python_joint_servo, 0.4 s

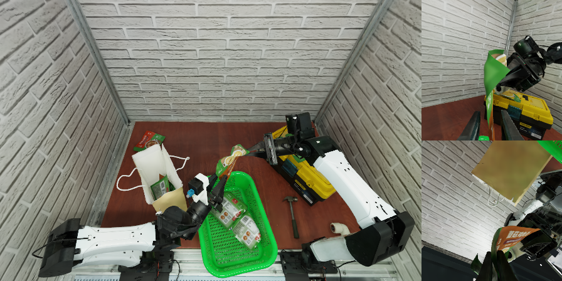R joints 19 81 82 -43 -68 102, 263 -54 349, -3 97 -23, -78 -17 -60, 4. L joints -76 55 27 47 -40 4, 179 32 338, 80 -55 24, -59 -79 16, 22. Camera -121 59 883, 63 1 -78, 1 -100 0
right.servo_j([0.328, 1.416, 1.425, -0.744, -1.191, 1.772])
right.gripper.move(0.004)
left.servo_j([-1.323, 0.967, 0.478, 0.827, -0.695, 0.066])
left.gripper.move(0.022)

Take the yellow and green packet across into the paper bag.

right.servo_j([0.327, 1.416, 1.425, -0.746, -1.192, 1.771])
right.gripper.move(0.000)
left.servo_j([-1.320, 0.971, 0.481, 0.831, -0.690, 0.064])
left.gripper.move(0.000)
